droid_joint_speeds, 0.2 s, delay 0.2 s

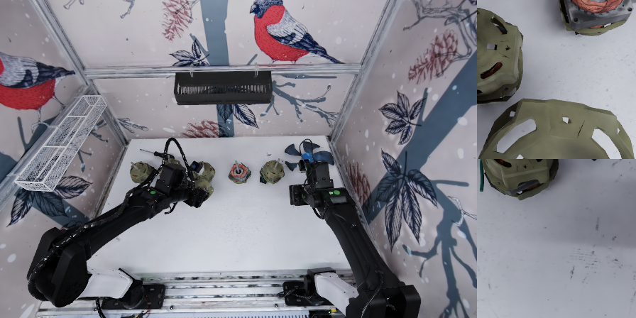R joints 5 62 54 -46 1 0, 290 -279 186, 57 5 -82, 8 -100 0, 64. L joints -28 81 53 -18 6 2, 333 100 152, 56 -41 -72, -57 -82 3, 80. Camera -121 -56 880, 64 0 -77, -2 -100 -1

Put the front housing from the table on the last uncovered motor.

[0.00, 0.00, 0.00, 0.00, 0.00, 0.00, 0.30, -0.16, 0.40, 0.53, -0.09, -0.02, -0.05, 0.26]
